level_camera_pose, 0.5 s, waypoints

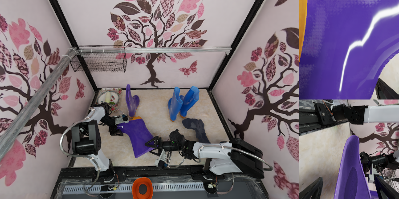R 1 738 240, -95 30 1, -30 -94 15, 85. L -197 796 385, 55 83 -9, 16 -20 -97, 83. Camera 882, 0 77 64, 100 0 0
R500684310405530501470406515085 L451699346555583491516480403083

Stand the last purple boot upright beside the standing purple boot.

R499684310404528502473405515085 L451699346555583491516480403042
